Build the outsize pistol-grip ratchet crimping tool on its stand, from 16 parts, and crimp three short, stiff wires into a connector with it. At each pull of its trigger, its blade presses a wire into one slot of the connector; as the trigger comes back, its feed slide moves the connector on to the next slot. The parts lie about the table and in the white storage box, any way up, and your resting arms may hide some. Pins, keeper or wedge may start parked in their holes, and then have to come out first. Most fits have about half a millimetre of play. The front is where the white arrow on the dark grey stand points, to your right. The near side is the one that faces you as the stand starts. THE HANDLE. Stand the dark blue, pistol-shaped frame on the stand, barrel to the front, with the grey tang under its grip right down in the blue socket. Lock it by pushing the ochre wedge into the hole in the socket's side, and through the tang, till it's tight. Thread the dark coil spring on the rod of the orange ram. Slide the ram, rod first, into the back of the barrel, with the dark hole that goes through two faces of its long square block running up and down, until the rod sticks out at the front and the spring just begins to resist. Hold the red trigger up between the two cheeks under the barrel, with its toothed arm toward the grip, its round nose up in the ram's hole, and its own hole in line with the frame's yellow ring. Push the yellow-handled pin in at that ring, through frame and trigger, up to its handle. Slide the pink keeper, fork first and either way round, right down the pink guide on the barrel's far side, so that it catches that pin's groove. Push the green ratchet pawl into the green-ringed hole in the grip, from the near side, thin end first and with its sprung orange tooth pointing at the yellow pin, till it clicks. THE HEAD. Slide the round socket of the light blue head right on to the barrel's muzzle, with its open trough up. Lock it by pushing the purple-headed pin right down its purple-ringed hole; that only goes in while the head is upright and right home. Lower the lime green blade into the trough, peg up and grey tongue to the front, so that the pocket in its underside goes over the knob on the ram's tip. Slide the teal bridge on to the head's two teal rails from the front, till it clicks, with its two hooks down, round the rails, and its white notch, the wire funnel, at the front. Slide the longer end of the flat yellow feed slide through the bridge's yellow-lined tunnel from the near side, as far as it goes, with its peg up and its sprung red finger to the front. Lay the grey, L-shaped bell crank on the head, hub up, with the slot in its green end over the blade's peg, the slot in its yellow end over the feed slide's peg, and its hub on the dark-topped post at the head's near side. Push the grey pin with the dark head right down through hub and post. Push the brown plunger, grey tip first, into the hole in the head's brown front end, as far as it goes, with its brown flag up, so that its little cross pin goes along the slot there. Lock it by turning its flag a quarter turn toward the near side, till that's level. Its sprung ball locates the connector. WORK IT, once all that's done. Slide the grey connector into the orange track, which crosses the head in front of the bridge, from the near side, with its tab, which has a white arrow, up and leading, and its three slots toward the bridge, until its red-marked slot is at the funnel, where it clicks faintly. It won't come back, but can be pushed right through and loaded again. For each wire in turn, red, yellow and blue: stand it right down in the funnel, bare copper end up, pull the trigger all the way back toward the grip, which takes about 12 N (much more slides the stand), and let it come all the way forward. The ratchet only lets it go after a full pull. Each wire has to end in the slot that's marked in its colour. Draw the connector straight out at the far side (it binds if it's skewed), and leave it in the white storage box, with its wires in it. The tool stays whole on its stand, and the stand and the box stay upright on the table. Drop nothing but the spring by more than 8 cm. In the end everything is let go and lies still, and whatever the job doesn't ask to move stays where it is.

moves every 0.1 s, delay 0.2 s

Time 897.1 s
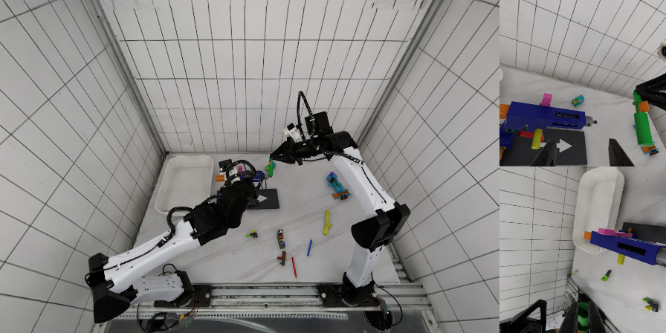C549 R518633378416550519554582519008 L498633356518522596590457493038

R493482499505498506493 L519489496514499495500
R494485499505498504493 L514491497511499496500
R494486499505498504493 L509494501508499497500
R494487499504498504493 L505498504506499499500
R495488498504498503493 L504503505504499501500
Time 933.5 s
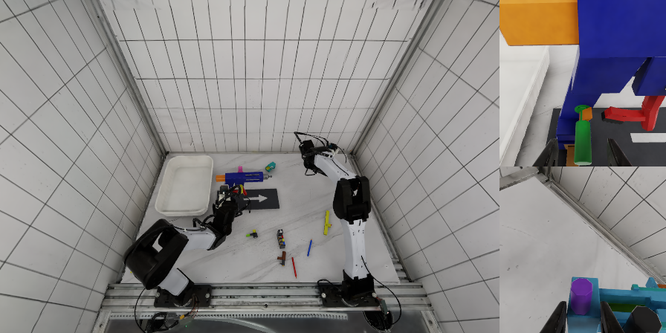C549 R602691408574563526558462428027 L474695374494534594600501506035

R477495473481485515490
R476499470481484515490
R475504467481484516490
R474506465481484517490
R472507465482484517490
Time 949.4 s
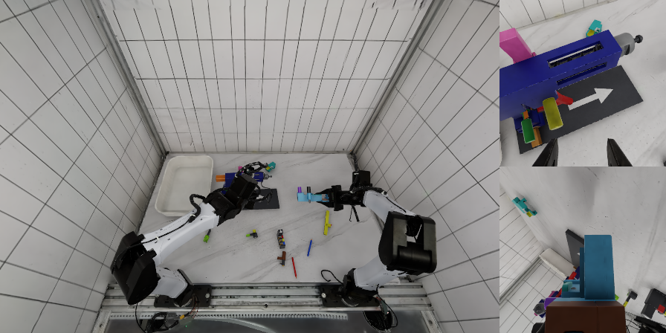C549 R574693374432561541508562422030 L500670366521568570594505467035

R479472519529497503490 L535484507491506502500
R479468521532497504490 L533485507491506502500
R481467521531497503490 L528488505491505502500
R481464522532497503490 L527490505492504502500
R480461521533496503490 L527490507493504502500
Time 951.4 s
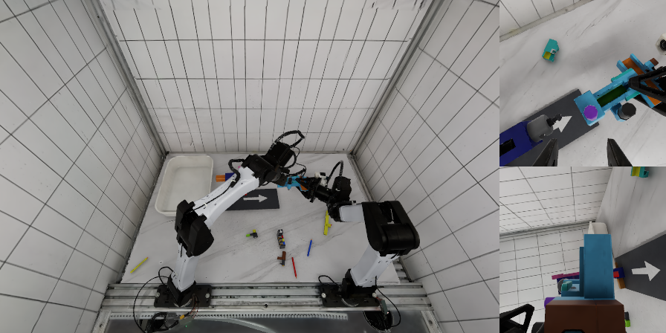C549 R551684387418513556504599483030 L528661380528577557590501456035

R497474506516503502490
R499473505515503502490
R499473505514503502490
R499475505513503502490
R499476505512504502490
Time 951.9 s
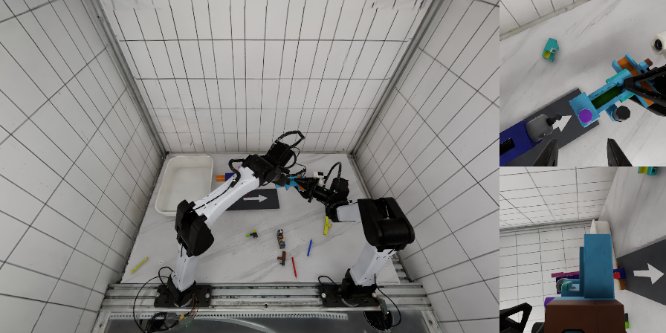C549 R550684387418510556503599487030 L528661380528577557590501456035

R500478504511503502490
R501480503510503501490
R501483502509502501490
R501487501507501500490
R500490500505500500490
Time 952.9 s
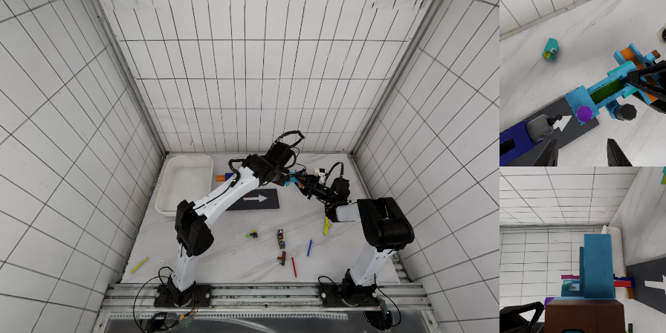C549 R550679388419504559502600496029 L528661380528577557590501456035

R500498499
hold
R500502500
R500502500
R500502500
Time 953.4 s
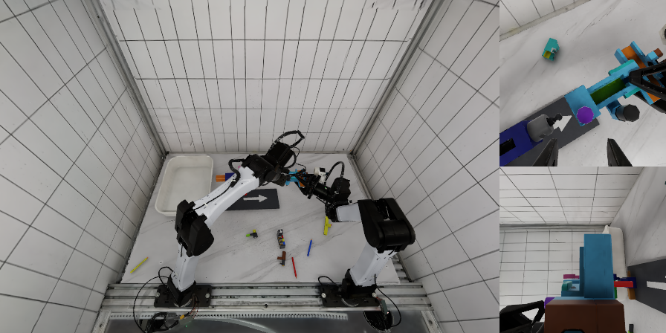C549 R550678388419503559502600498029 L528661380528577557590501456035

R500502500
R500502500
hold
hold
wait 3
L504505504500500499500
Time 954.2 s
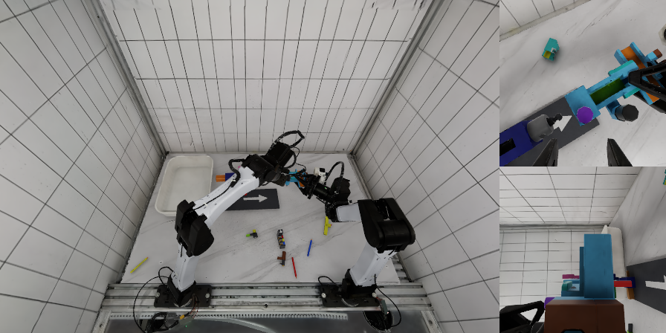C549 R550678388419503559502600497029 L528661380528577557590501456035

L506510507
L507513509499500498500
L507514508
L505512506
L504511504
L504511503
L503514503
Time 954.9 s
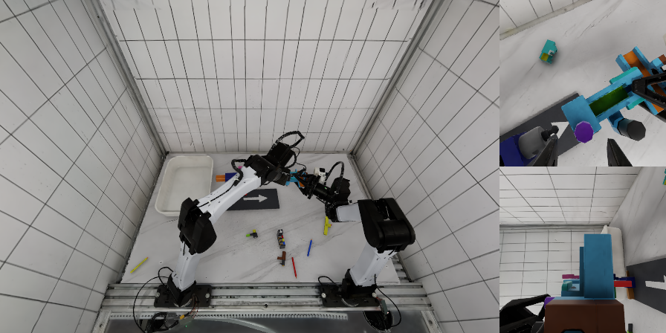C549 R550678388419503559502600497029 L530664383529576558590499456035

L502517503
L501518502497501502500
L501516501497501502500
L500512499498501502500
L500508498
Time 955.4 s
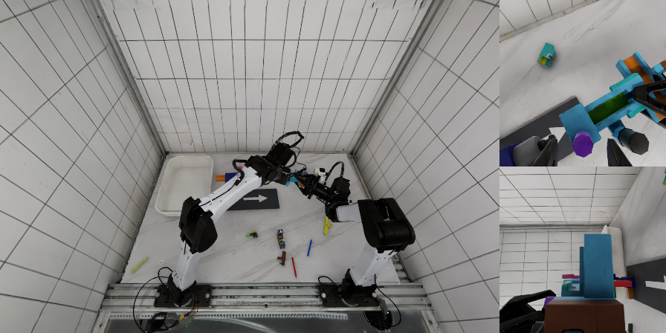C549 R550678388419503559502600497029 L531667385529576558590499456035

L500506498
L500506498499500501465
L500506498498500501465
L500506498498500501486
L500505498499500501486
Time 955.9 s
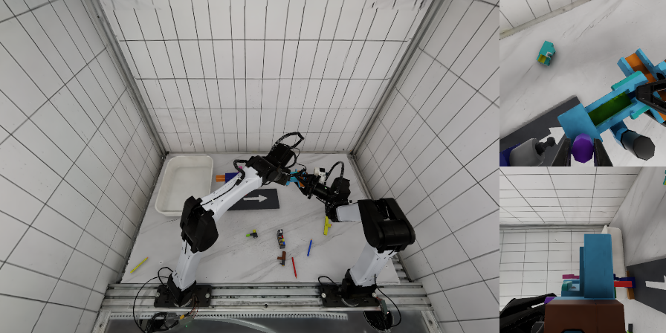C549 R550678388419503559502600497029 L531667385529577557590499456015

L500505498499500501486
L500505498
L500504498
L500503498
L500503498
L500503498
L500503498
L499503498
L499503499
L499503499
L499502499
L499502499
L499502499
L499502499
L499502499
L498500499
L498497498
L499493498
L499490498
L500487499
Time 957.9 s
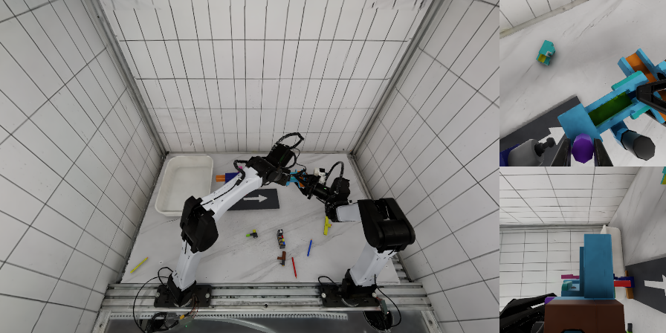C549 R550678388419504559502600497029 L531668385529577557590499456015

L501485501501500499490
R500502500 L501486501
R500502500 L500487501
R500503500 L501487500
R500503500 L501487500
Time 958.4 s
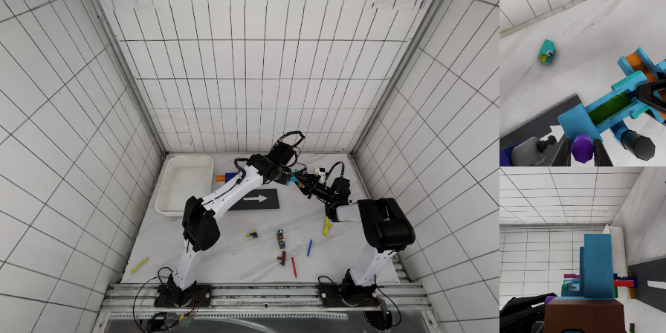C549 R550677388419503559501600497029 L531667385528578556590500456015

R500503500 L501487500
R500503500 L500487501
R500503500 L500487501
R500503500 L501488501
R500503500 L501489501
R501504500 L501490501
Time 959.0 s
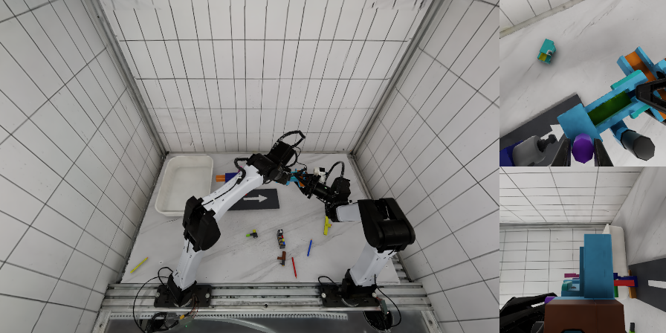C549 R550677388418502558501600497029 L531666385528578556590500456015

R501504500 L501490502
R501504500 L501490502
R501504500 L501490502
R501504500 L502491501
R501504500 L502491501
R501505500 L502491502
R501505500 L502492502
R501505500 L502492502
R501505500 L502493501
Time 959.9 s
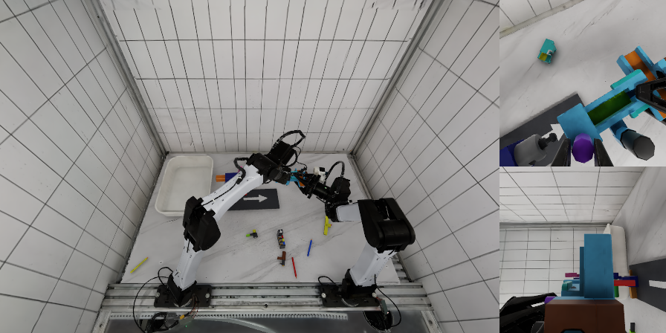C549 R549676388419502558501600498029 L531666384528578556590500456015

R501506500 L501493502
R500506500 L501493502
R500506500 L501493502
R500506500 L502494501
R501506500 L502494501
R500506500 L502494501
R500506500 L501494501
R500506500 L501494502
R500506500 L501494502
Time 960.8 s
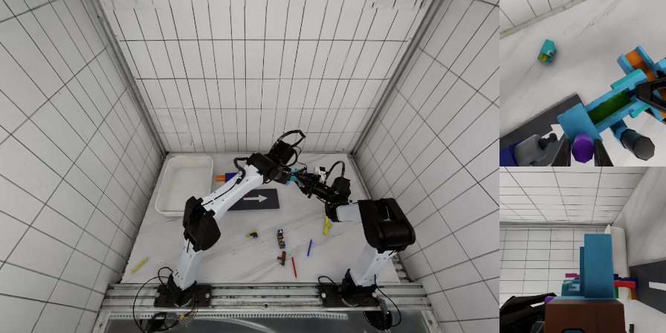C549 R550676388419502558502600500029 L531666385528578556590500456015

R500506500 L501494501
R500506499497500500490 L502494501
R500506500497500501490 L501495501
R500505499497500501490 L501494501
R499502499498500502490 L501496500
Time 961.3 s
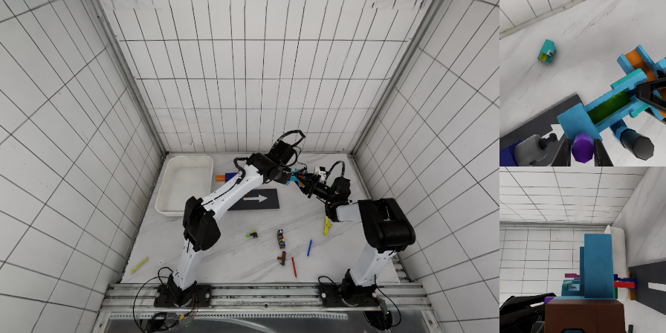C549 R550679389420504560504600498029 L531664385529577558590499456015

R497488498501498503490 L500508499
R496478499505497504490 L497524496494500506490
R496476499506497504490 L496533495492500508490
R497476500506498504490 L496533495492501509490
R497477500507498503490 L496532496492501508490
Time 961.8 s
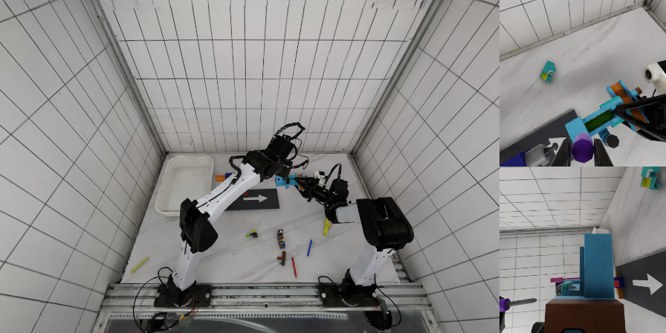C549 R551684388421509560505600491029 L532656386534570562590496456015

R498480501507499502490 L497529497493500507490
R499484501506499501490 L498522498495500505490
R499490500504499501490 L499512499498500503490
R499489500504499501490 L498511499498500503490
R499489500504499501490 L498510499498500503490
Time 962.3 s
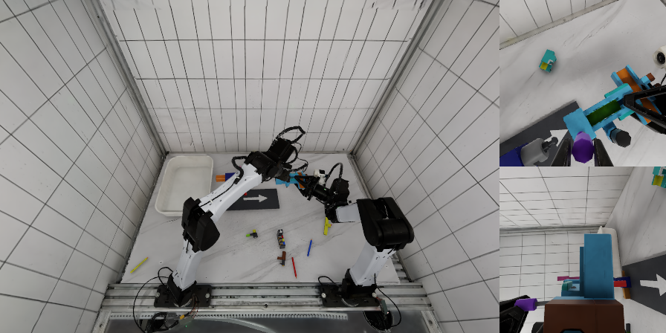C549 R550681388420506560503600494029 L531661385531575559590498456015

R499489500504499501490 L496505497497500504490
R499490500504499501490 L494500495496500505490
R499490500504499501490 L496491496497500504490
R499490500504500500490 L497483498498500502490
R500494500 L488482498
L480482499500500502490
R500504500 L474486498
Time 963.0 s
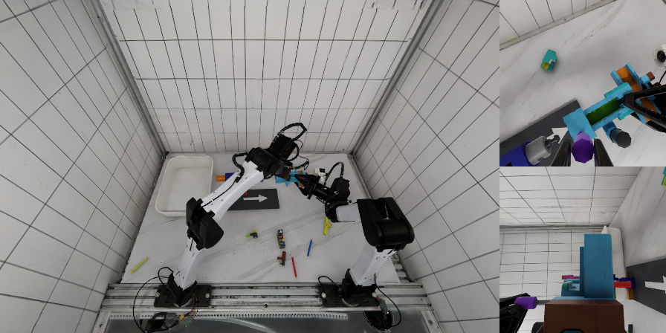C549 R550677388419502559502600498029 L531657385530576558590499456015

R500505500 L467487498
R501505501 L467486499
R502504503 L468486500501498502490
R501504504499502500490 L474485500502498502490
R500508504497502501490 L480478499504499499490
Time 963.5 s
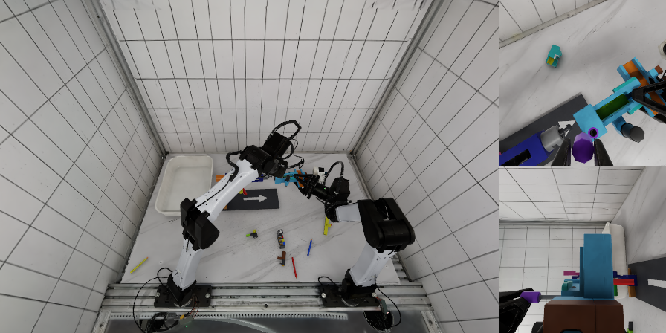C549 R549676387418501557502600501029 L524659385527579555590500456015

R500515504494502500490 L484466500507499496490
R499519504492502500490 L484461501509499495490
R499521504491502500490 L486458502509499494490
R497523504491502500490 L489459502509499494490
R495524505491502500490 L492460502509500494490
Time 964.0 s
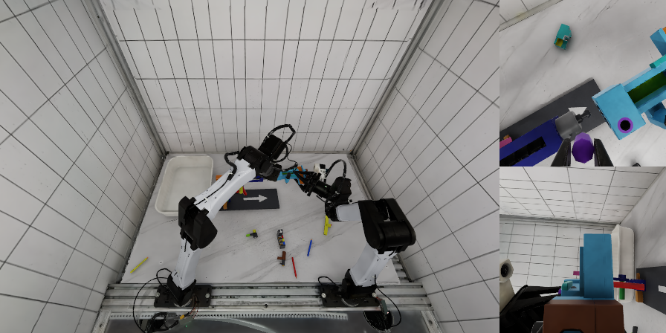C549 R548671388418496557500600507029 L519663384522583551590503457015

R495525505491502500490 L494461502509500494490
R497527506490502499490 L494461502509500493490
R500529507489503499490 L494461502509500493490
R502531507489503499490 L494461502509500493490
R502532507489503499490 L496464503509500494490
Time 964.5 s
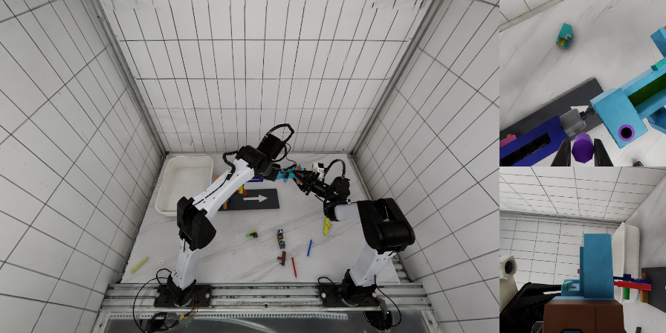C549 R546669387417494556499600509029 L518661384522583552590503457015

R502532506488503499490 L499474503507500495490
R501529505489503499490 L502487504504500497490
R501520502492502499490 L503496504
R500513500495501499490 L502499503
R500509499496500499490 L502500503
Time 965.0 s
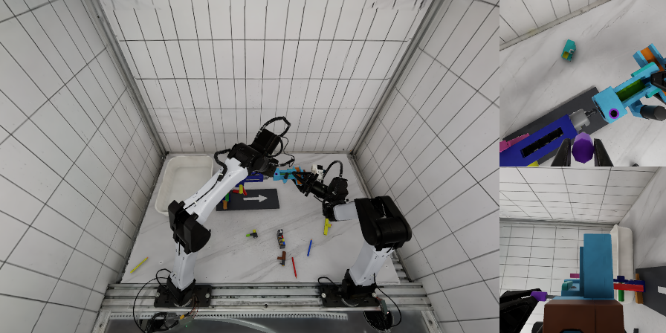C549 R547675389419499558500600502029 L517653384526578557590501457015

R500507498 L501502502
R500505498 L501503502
R500503498 L501506501
R500501498 L501506501
L500507501
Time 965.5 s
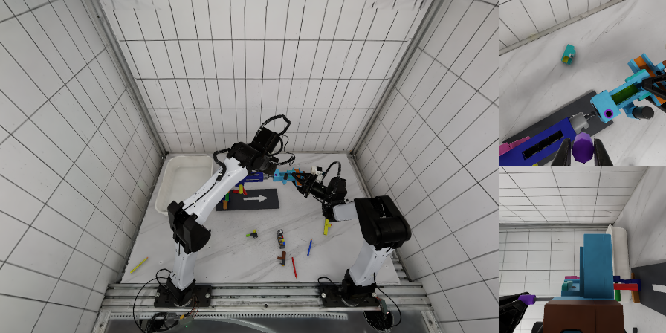C549 R547677389419501559500600498029 L517651384527577558590501457015

L500506501
L500506501
L500505500
L500503500
hold
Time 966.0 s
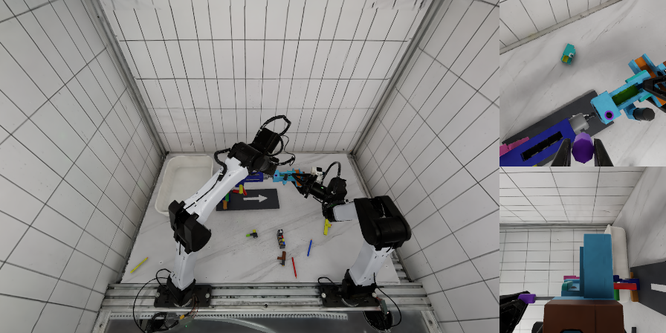C549 R547678389419501559500600498029 L518653385526577558590501457015

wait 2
R496500500
R493500500
R490500500501501501490
R492500501
R494500502
R495499502501502501490
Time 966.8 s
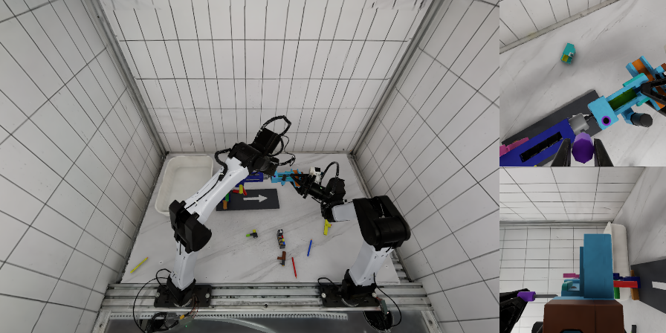C549 R544678388418501557500600498029 L518653385526577557590501457015

R493498502
R494498502
R497499502
R500499503
R501498503
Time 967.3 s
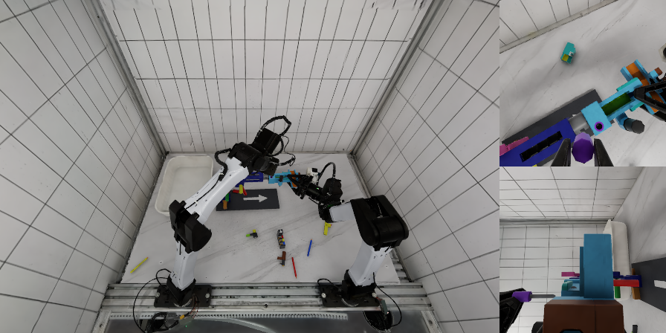C549 R542678388418501557500600498029 L518653385526578557590501457015

R501498503
R501498503
R500498502
R500498501
hold
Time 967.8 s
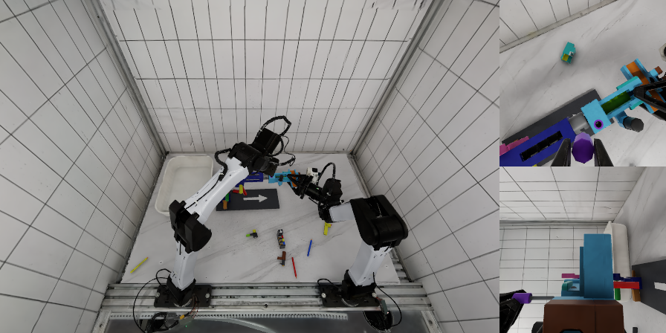C549 R542678388419501558500600499029 L518653385526578557590501457015

hold
hold
hold
hold
R498500500
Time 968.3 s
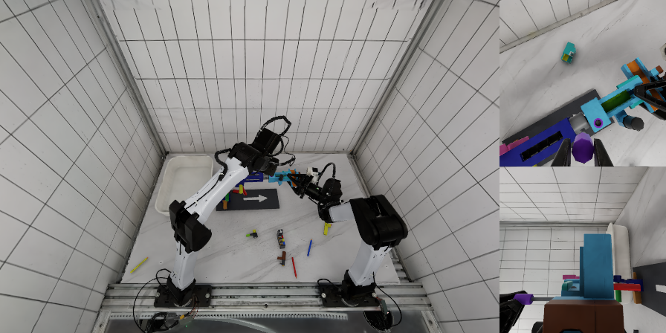C549 R542678389419500559500600500029 L517653385526578557590501457015

R497500500499499500490
R497500500
hold
hold
hold
hold
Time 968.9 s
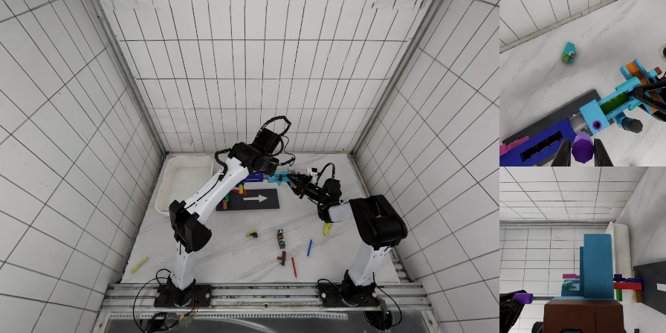C549 R541678388419500558500600499029 L517653385526578557590501457015

R499500501
hold
R499500500
R497499500
R495499500
R495499500
R496499500
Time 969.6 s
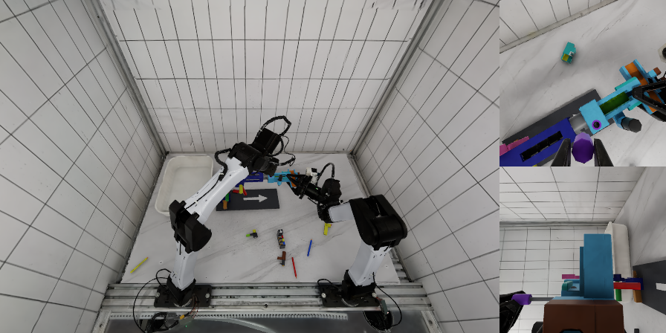C549 R541678388419501559499600498029 L517653385526578557590501457015

R497499500
R498500500
hold
hold
hold
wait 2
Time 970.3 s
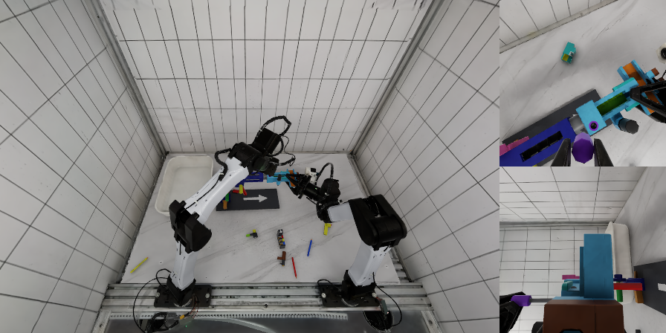C549 R540678389419501558499600498029 L517653385526578557590501457015

hold
R496500500
R493500501
R493500501501501500490
R494500501
R495500501
R494500501
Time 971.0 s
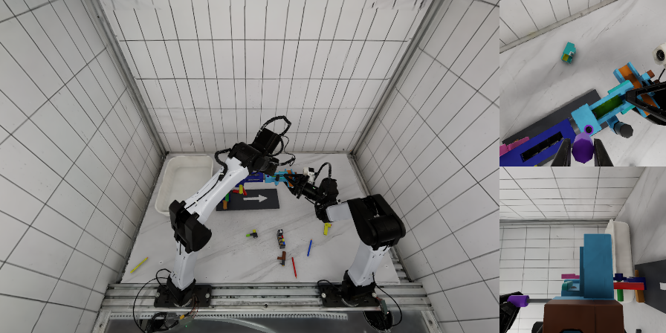C549 R537678388418501557500600498029 L517653385526578557590501457015

R493500501501501500490
R496500501
R498500500
R498500499
R498500499
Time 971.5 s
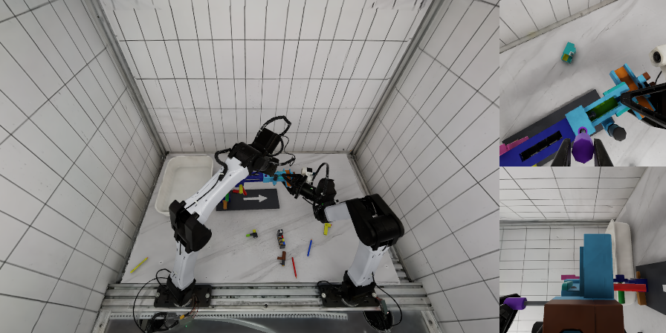C549 R536677389419500558499600499029 L517653385526578557590501457015

R498500499
R498501499
R498500499
R498501499
R498501499
R498501499
R499501499
R499501499
